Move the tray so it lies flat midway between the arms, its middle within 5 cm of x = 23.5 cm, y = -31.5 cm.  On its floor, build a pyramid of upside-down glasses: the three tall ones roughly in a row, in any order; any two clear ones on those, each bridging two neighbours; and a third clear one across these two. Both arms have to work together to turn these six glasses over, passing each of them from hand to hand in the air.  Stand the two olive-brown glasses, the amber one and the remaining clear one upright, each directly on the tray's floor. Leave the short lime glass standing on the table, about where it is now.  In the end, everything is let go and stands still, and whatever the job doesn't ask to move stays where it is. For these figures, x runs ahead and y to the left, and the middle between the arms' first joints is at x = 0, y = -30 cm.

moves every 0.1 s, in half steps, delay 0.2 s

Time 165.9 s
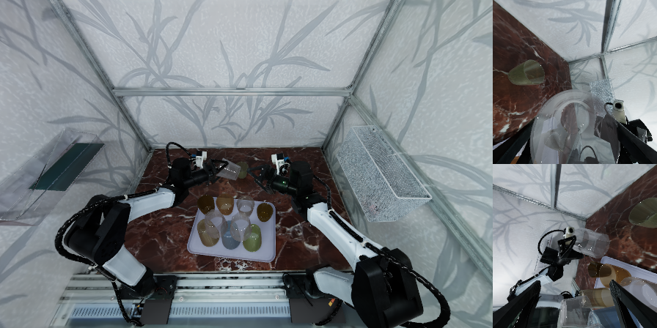C550 R504633348414519548530594516094 L477646368583517554527405487082

R502506534485512529500 L496436482496476466490
R503516525487510520500 L494440485502482474490
R498516519489510517500 L490438487506484476490
R495516514491508515500 L487444490507484478490
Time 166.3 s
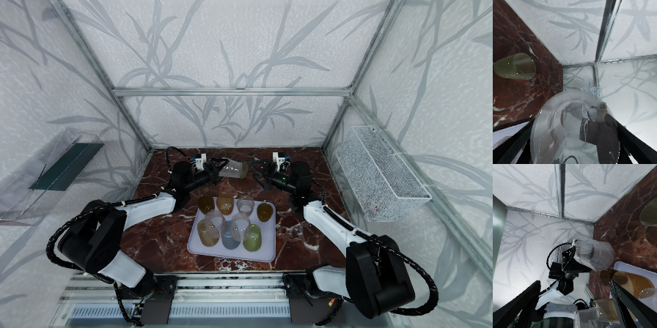C550 R504630354415508552515599508094 L480641365579511560515401498082

R492520514489508514500 L490448487506484479490
R487524513487508513500 L492448484506486479490
R489524511489508514500 L491446485507486478490
R489526511490510513500 L488444486507486478490
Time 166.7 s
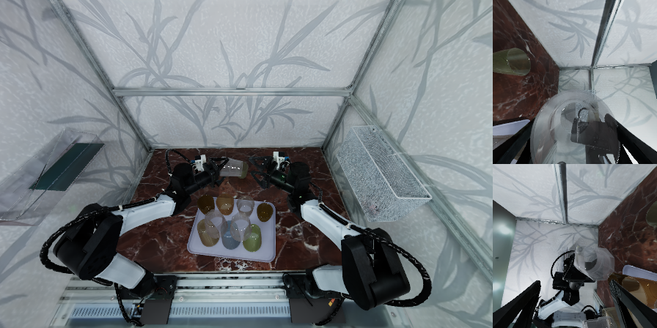C550 R503629356417504555508600505094 L480639365576509564510401503082

R494528511491508508500 L487448487509488482490
R498526506494506505500 L486452492511492486490
R502524504496504502500 L485456493513492487490
R502526501 L485462493513494490490
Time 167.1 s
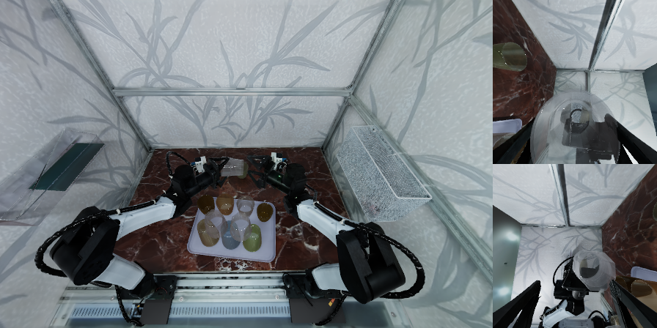C550 R501629357418500558501600501094 L481637363574507567504400506082

R500530500 L486462492515496491490
R500532500 L486462492515496491490
R498530499 L489464494515496491490
R498516499 L492468497513498493490
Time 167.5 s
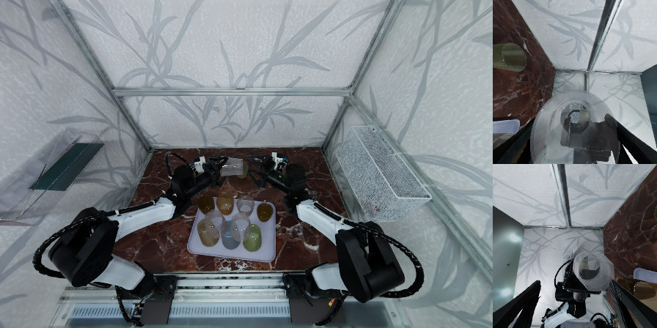C550 R501630358419500559500600500094 L480636363573506568502400506082

L496480499508498496490
L498490499
hold
hold
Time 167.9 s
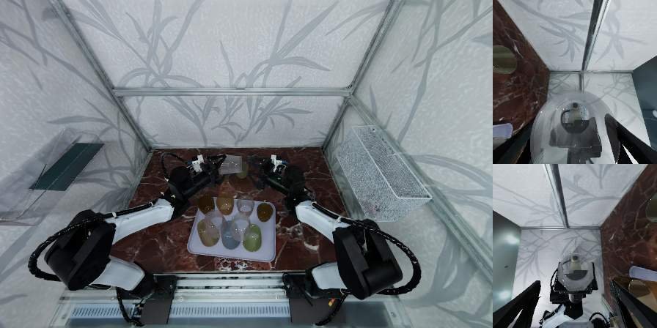C550 R501632358419501559500600499094 L479632363572500569499400501082

L500504500
L500506500
L502504501
L500504500
L500504500
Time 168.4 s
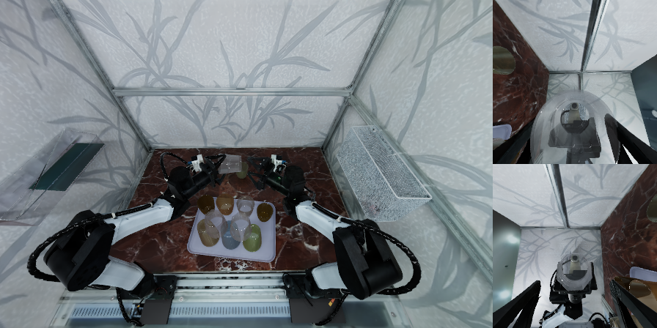C550 R501632358419501559501600499094 L479631363572499570499400500082

L502504501
L502504501
L500504500
R484500508 L500504500
R466498514 L500504500
R451496521 L502504501
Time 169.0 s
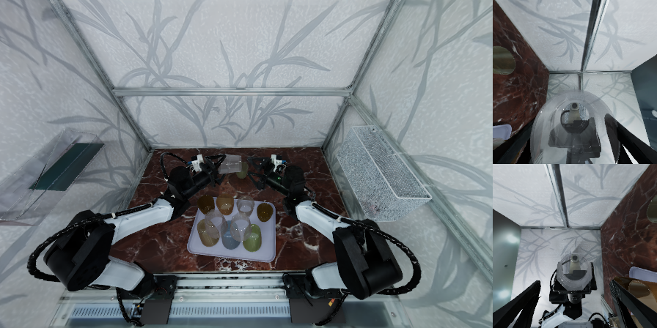C550 R501632358419501559501600499094 L479631363572499570499400500082

R452484526 L500504500
R462476526506504502500 L500504500
R472476524504504501500 L500504500
R477478520503504502500
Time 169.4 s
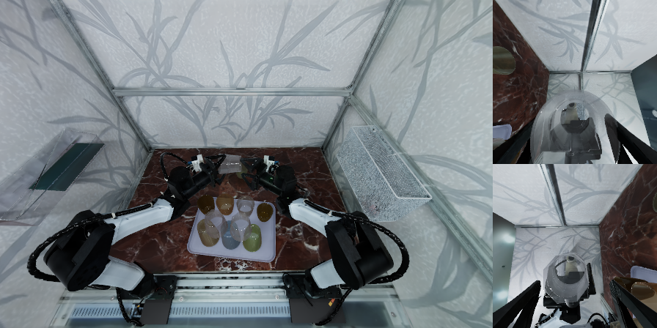C550 R493635359418503557502600498094 L479631363572499570499400500082

R480480520
R481484518
R485484516
R485482513
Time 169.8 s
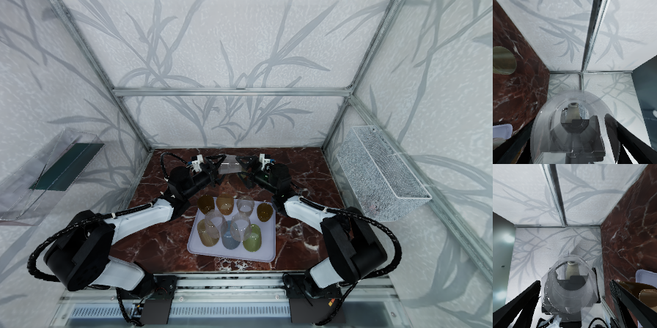C550 R489634361418503558502600498094 L479632363572500570499400500082

R483478512
R485480513
R490482513
R496484512
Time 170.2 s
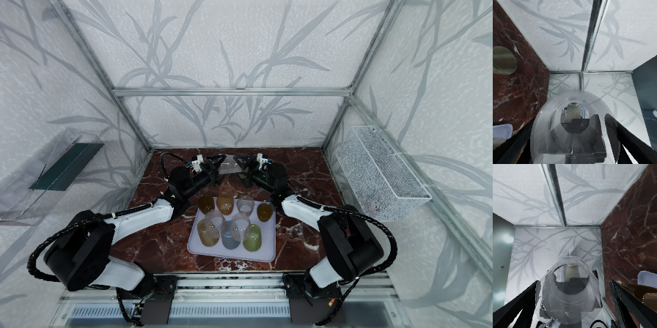C550 R487634361419502558502600498094 L479632363572500570499400500082

R497486510
R497484510
R498486509
R498488506
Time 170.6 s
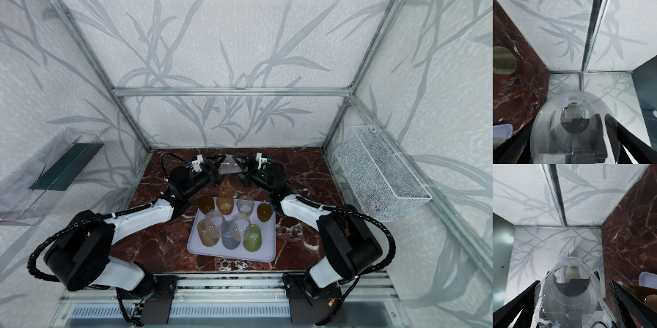C550 R487633362419502558502600499094 L479632363572500570499400500082

R499496504
hold
hold
hold
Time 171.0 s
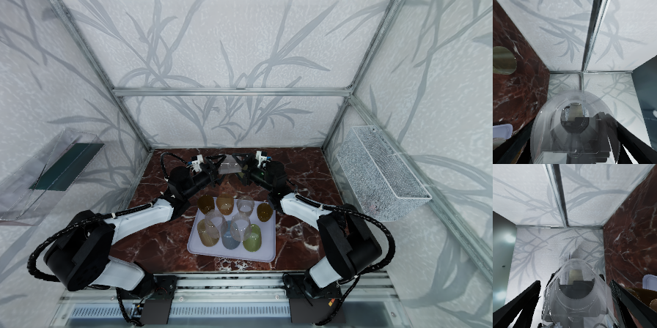C550 R486632363419501559501600500094 L479632363572500570499400500082

hold
hold
R500500500500500500462
R500500500500500500462
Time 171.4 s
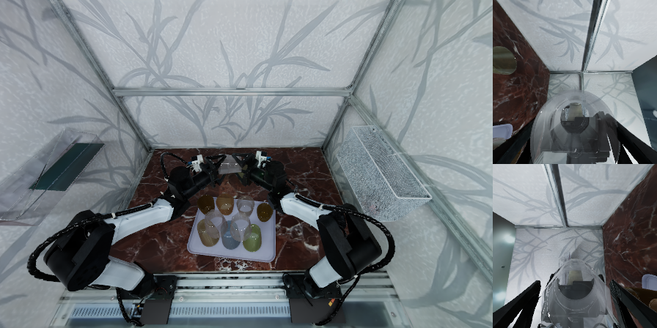C550 R486632363419502559501600499094 L479632363572500570499400500082

R500500500500500500480
R500498500500500500485
R500498500500500500485
R500498500500500500485
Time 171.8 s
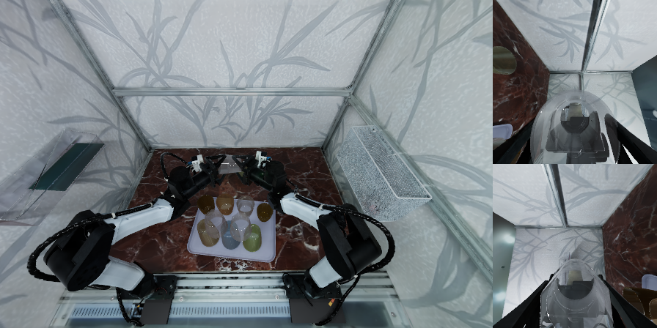C550 R486632363419502559501600499072 L479632363572500570499400500082

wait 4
L500500500500500500514
L502500501500500500514
L500500500500500500511
R500494500
R500492500
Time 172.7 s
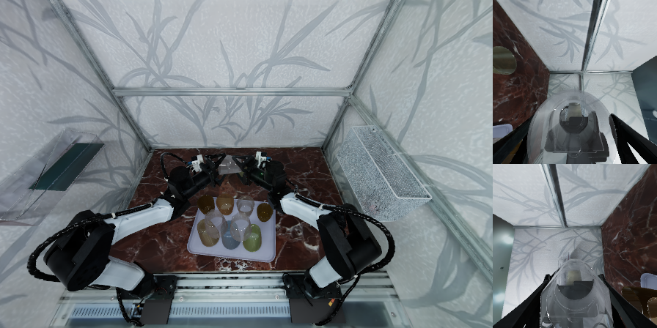C550 R486633363419503559502600498072 L479632363572500570499400501094

R500492500
R500492500
R500492500
R500492500 L498500499
R500492500 L496500499
R500492500 L488500496
R500494500 L483502492
R512494494504498498490 L473500486
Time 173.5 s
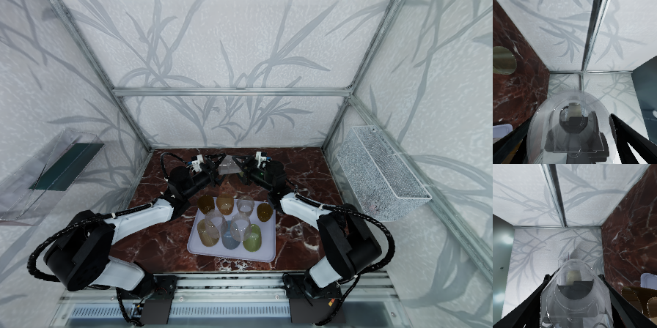C550 R486633363419503559502600498072 L479632363572500570499400501094

R524494488506496492490 L467496484
R519492469513488480490 L462494481
R515490451519482469490 L462496481
R503490434522476459490 L461496482
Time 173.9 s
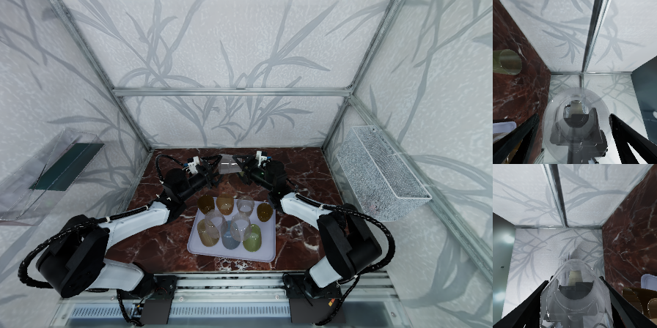C550 R488632363419502558503600501072 L474632361571500571499400500094

R495498428523472454490 L462496483
R492506428521472450490 L465492480
R491510430521472450490 L468494476496506502500
R488512427519470449490 L480502480493506502500
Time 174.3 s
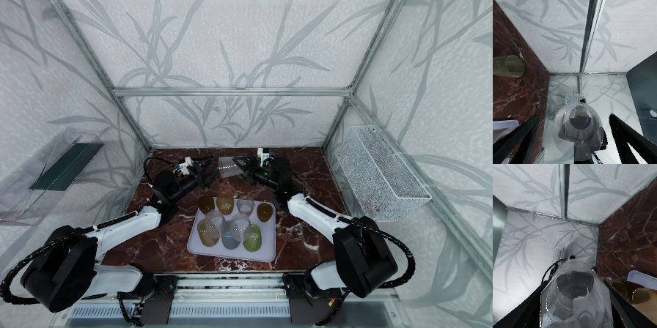C550 R488627355415509552520597515072 L467629358570497571498400498094

R487512425519470449490 L493512490493506502500
R490512424519470449490 L501522496490504503500
R491514423519470449490 L504526498490504503500
R494514422518470448490 L503524500490502503500
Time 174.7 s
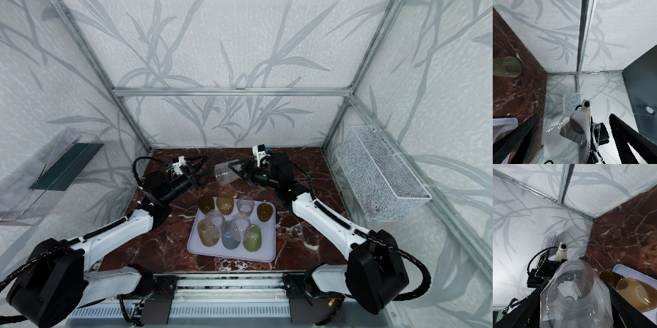C550 R486624348413522544537588530072 L464626356571496570498400496094

R497514422518472448490 L502522501490502503500
R503516424519474446490 L502518501493500502500
R507516425519474446490 L500514500
R508516428519476446490 L499510502
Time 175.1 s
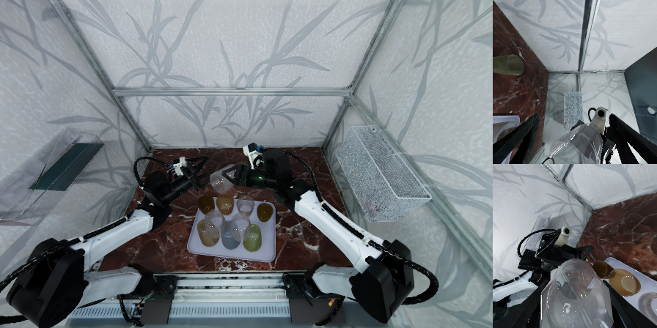C550 R483622339414536535549574546072 L464628356572498569499400499094

R511514427519476446490 L500506503
R513516427516476447490
R515518428517476445490
R517520432517476445490
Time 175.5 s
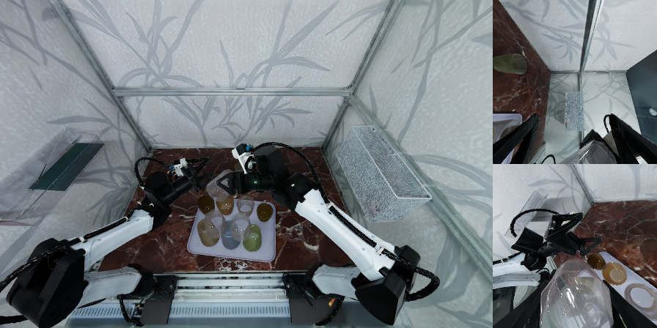C550 R481619331418547532556557560072 L464629356572499569499400500094

R516524434516478444490
R518530438512478441490
R518534441512480441490
R524538456507486452490
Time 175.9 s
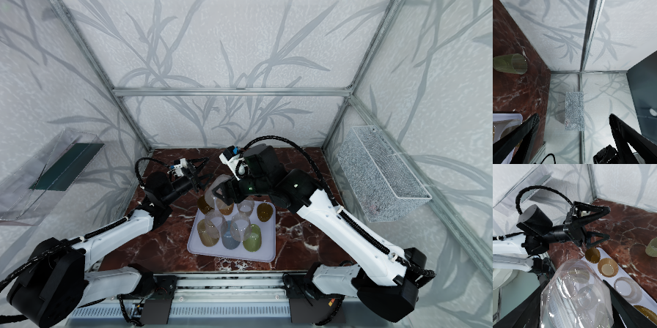C550 R479614322424558530557536573072 L464629356572500569499400500094

R527540458505488454490
R528538461506488456490
R523530464506488459490
R521528466503488467490
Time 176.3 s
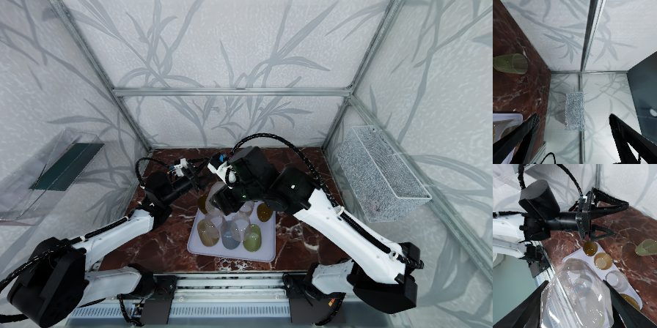C550 R478614315435569530556517581072 L464630356572500569499400501094

R524534473502492468490 L500496500
R524540476500494470490 L500496500
R521540473500492470490
R521540473500492470490 L500496500
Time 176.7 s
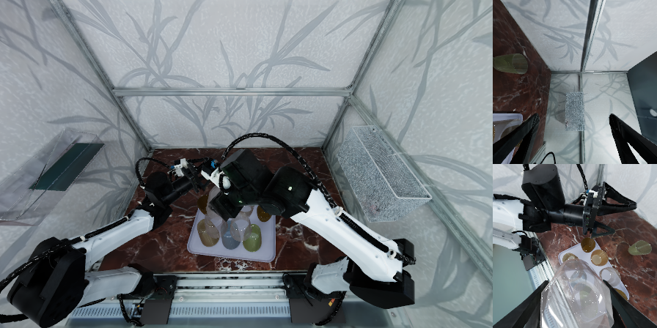C550 R478613312439573531553509584072 L464630356572500569499400501094

R520536475502492471490
R522534479501492476490
R522530484499496479490
R523526490496498482490
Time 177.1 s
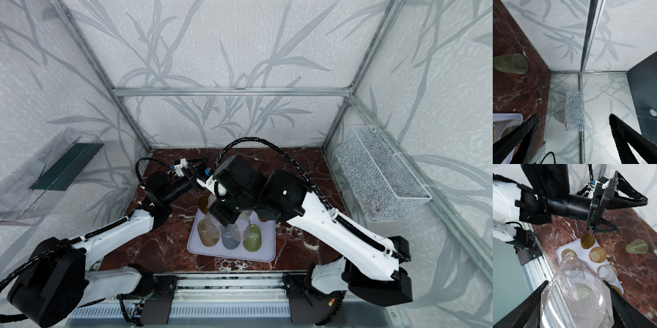C550 R477616309444577531550501586072 L464630356572500569499400501094

R521526489495498484490
R520526487494498485490
R520526487494498485490
R517522488494498488490
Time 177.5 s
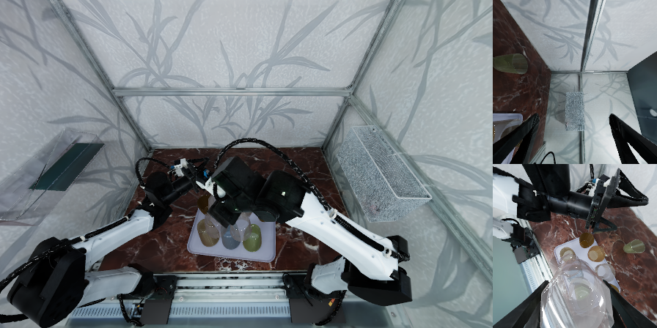C550 R478616309446577532550500586072 L464630356572500569499400501094

R512518491495498491490
R508514493496498495490
R504510498
R501506498
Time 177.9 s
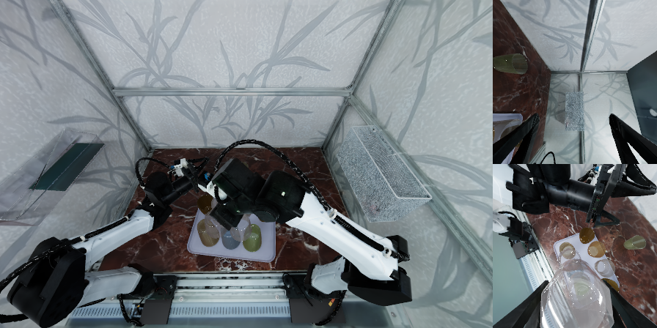C550 R480618308449581530550499587072 L464629356572500569499400500094

R501506498
R501506498
R500504500
hold
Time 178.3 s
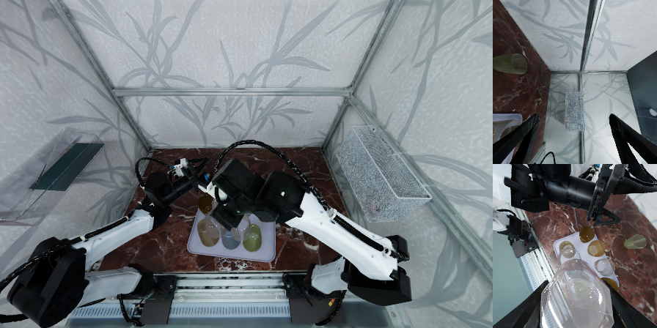C550 R480619308450581530549498587072 L464629356572500569499400500094

hold
hold
R497504500
R494512501
R493520502
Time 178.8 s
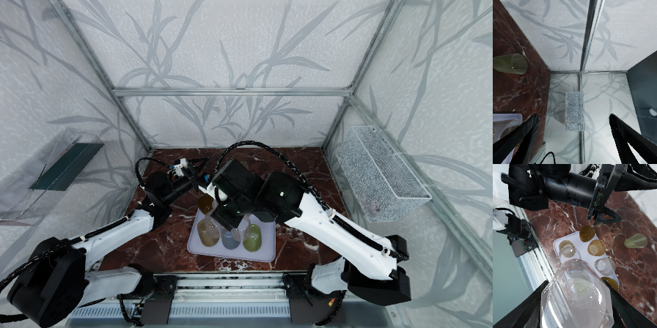C550 R480620308450582530549498587072 L464629356572500569499400500094

R492518504
R491510505502500507490
R490500503505500509490
R493498502505500509490
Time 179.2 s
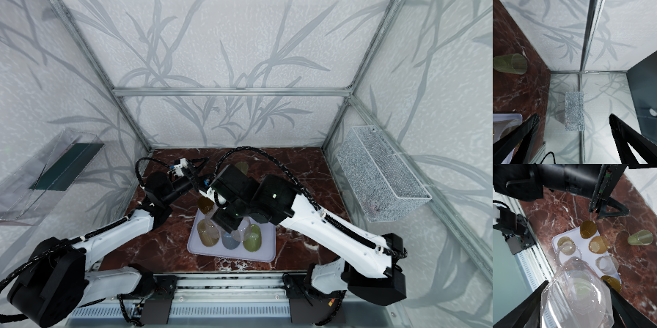C550 R480625308453584528549498587072 L464629356572500569499400500094

R494500501504500508490
R502504501
R504508498
R507506498
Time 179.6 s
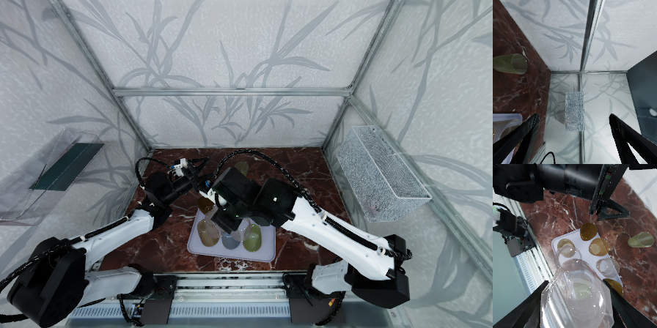C550 R479626308450582530549499587072 L464629356572500569499400500094

R505506496
R504508498
R505508496
R505508496
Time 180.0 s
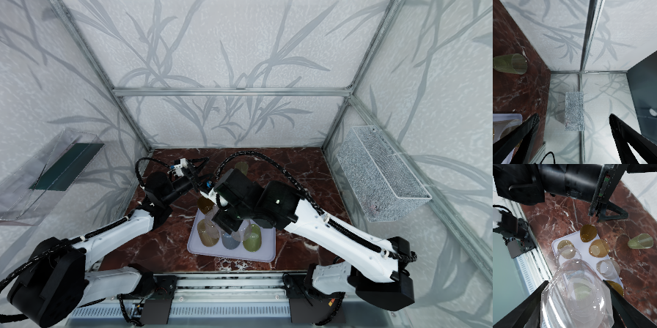C550 R480626308449580530549499587072 L464629356572500569499400500094

R505508496
R504508498
R504508498
R504508498
R504508498
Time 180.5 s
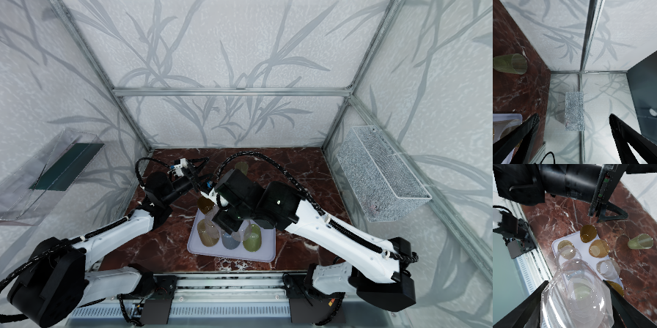C550 R480626308448580531549499587072 L464629356572500569499400500094

R504508498
R504508498
R504508498
R504506498
R502506497498500496524
R502506497498500496524
R503504500498500496518
R494492505
R491484505502500507500
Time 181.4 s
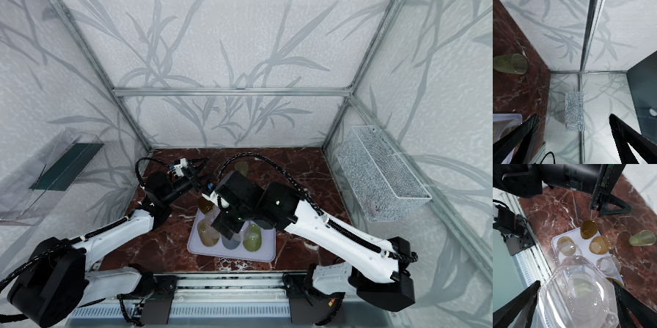C550 R481629307451582529549499587094 L464629356572500569499400500094

R489482504504500508500
R491482505504500508500
R489482504504500508500
R500470500504500508500
R509458495502500507500
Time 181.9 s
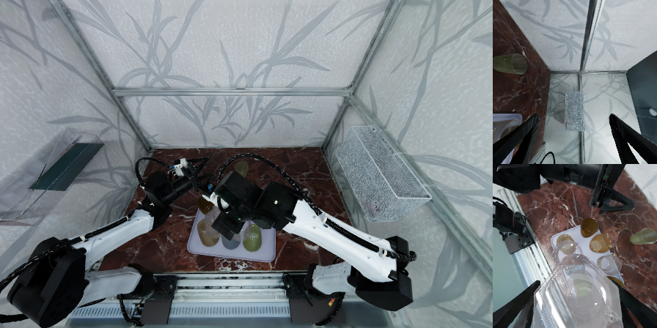C550 R481629307452583528549499587094 L464629356572499569499400500094

R531434483
R552420469
R568412461
R578410454
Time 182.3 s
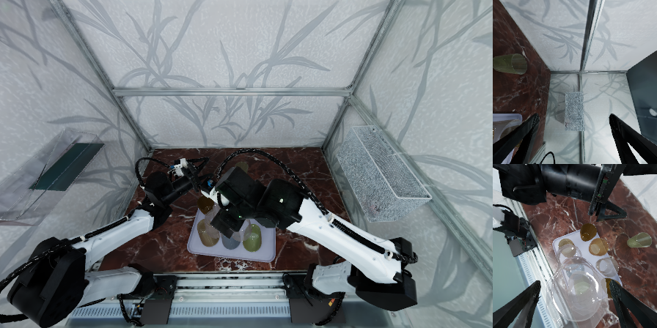C550 R482621307448580530549499587094 L464629356572499569499400500094

R564446463496500492500
R546484473495500491500
R531518483493500487500
R521520489494502488500
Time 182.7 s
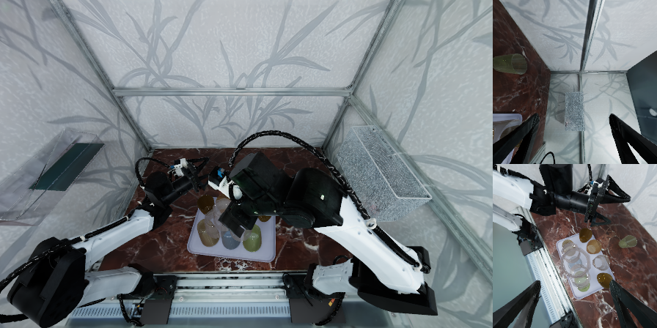C550 R489606303446578532549499587094 L464629356572499569499400500094

R516516492496500492500
R512514494498502493500
R511510496
R508508496
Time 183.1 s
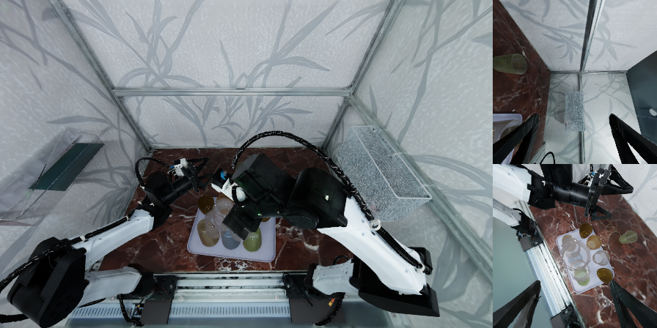C550 R491608302448580530549499587094 L464629356572499569499400500094

R505504496
hold
hold
hold
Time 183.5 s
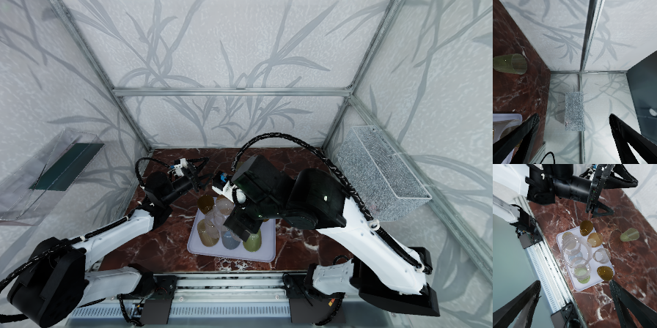C550 R492609301450581529549499587094 L464629356572499569499400500094

hold
hold
hold
hold
